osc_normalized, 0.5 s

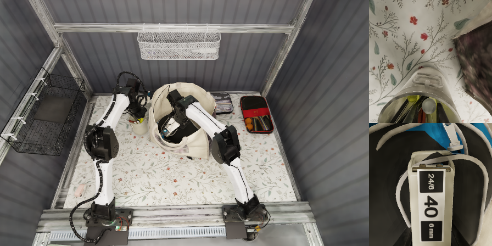R 425 2 111, 20 22 -96, 65 70 29, 38. L 489 191 122, 23 -13 -96, -68 -73 -6, 18. Camera -161 -16 970, 57 -3 -82, -3 -100 1

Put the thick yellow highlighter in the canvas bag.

[0.005, 0.006, 0.005, 0.000, 0.000, 0.000, 0.06, 0.002, 0.007, 0.002, 0.000, 0.000, 0.000, 0.66]
